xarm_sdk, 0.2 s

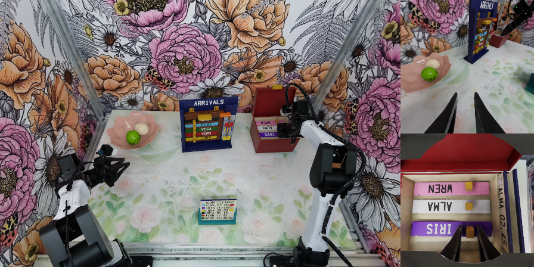R 540 -351 100, 54 1 -84, 6 -100 3, 27. L 316 328 177, 70 -62 -35, -66 -75 0, 26. Camera -140 58 887, 65 -2 -76, -1 -100 2
right.set_servo_cartesian([539.7, -350.8, 99.5, 178.3, -32.7, 4.4])
right.set_gripper_position(254)
left.set_servo_cartesian([316.0, 328.3, 177.1, -179.4, -69.6, -42.1])
left.set_gripper_position(239)

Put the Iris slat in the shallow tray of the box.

right.set_servo_cartesian([532.0, -351.7, 135.4, 178.8, -35.0, 3.6])
right.set_gripper_position(300)
left.set_servo_cartesian([316.2, 328.3, 177.3, -179.3, -69.6, -42.2])
left.set_gripper_position(244)
